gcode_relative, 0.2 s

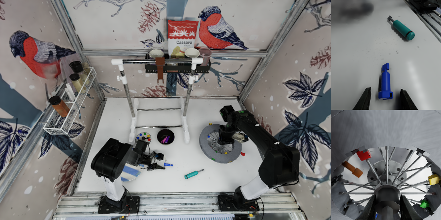R 297 -259 130, 1 1 -100, -99 16 -1, 32. L 203 80 12, -8 -88 -47, -100 10 -1, 39. Camera -93 87 894, 63 -2 -77, -1 -100 1

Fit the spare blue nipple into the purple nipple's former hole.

T1 G91 G1 X0.0 Y0.0 Z0.0 A0.0 B0.0 C0.0 S0.0
T2 G91 G1 X-0.1 Y-0.4 Z0.5 A0.0 B0.0 C0.0 S38.3
